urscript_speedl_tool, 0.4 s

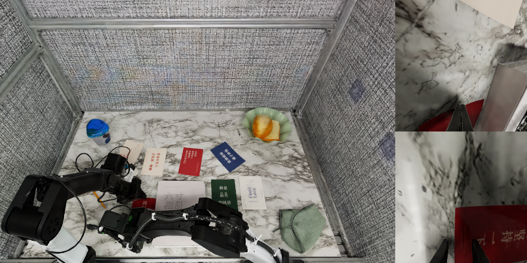R -227 870 247, -24 95 22, 9 -21 97, 29. L -220 874 387, 54 84 9, 82 -55 15, 0. Camera 888, 0 77 64, 100 0 0

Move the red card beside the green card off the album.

speedl(in_tool([-0.002, 0.007, 0.004, 0.00, 0.00, 0.00]), a=5) # right
rq_move(178) # right
speedl(in_tool([0.000, -0.001, 0.004, 0.00, 0.00, 0.00]), a=5) # left
rq_move(255) # left
